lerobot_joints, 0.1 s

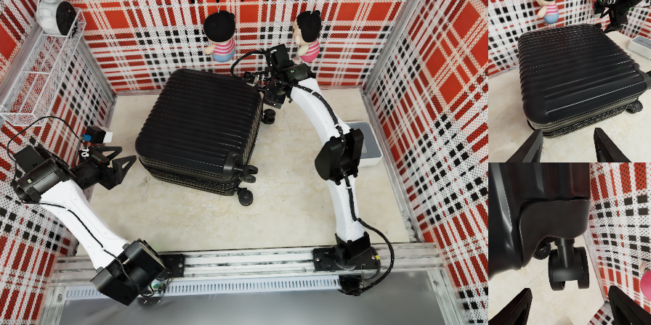R joints 24 131 137 -59 11 -54, 542 -110 215, 61 6 -79, 76 -32 56, 77. L joints 46 61 71 -82 64 69, 226 317 317, 74 -53 -43, -58 -81 0, 47. Camera -166 17 930, 50 -1 -86, -4 -100 -1
{"right_j1.pos": 23.5, "right_j2.pos": 131.0, "right_j3.pos": 137.0, "right_j4.pos": -59.2, "right_j5.pos": 10.6, "right_j6.pos": -54.0, "right_grip.pos": 86, "left_j1.pos": 45.8, "left_j2.pos": 60.7, "left_j3.pos": 70.9, "left_j4.pos": -81.6, "left_j5.pos": 63.8, "left_j6.pos": 69.2, "left_grip.pos": 52}

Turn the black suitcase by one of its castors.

{"right_j1.pos": 22.9, "right_j2.pos": 133.9, "right_j3.pos": 136.6, "right_j4.pos": -56.5, "right_j5.pos": 9.8, "right_j6.pos": -55.6, "right_grip.pos": 86, "left_j1.pos": 45.8, "left_j2.pos": 60.7, "left_j3.pos": 70.9, "left_j4.pos": -81.6, "left_j5.pos": 63.8, "left_j6.pos": 69.2, "left_grip.pos": 53}
